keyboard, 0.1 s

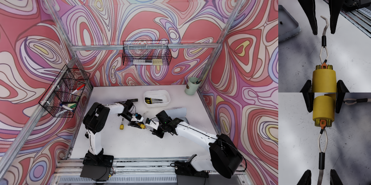R 87 812 332, -43 88 18, 43 3 90, 26. L -6 820 380, 78 47 -41, -47 2 -88, 31. Camera 897, -2 75 66, 100 3 0

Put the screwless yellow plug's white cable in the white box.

R> d1 w1 L> x31
